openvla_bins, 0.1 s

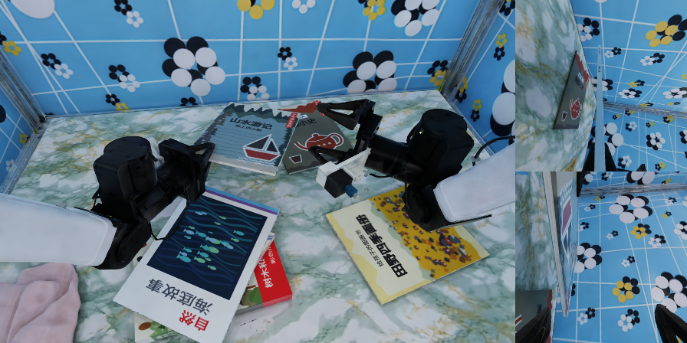R 112 -72 555, -84 -40 35, 1 -67 -74, 93. L -91 -41 579, 47 -52 71, 5 -79 -62, 6. Camera 542, -3 -65 -76

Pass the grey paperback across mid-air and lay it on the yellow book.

128 128 128 128 128 128 254 128 128 128 128 128 128 0
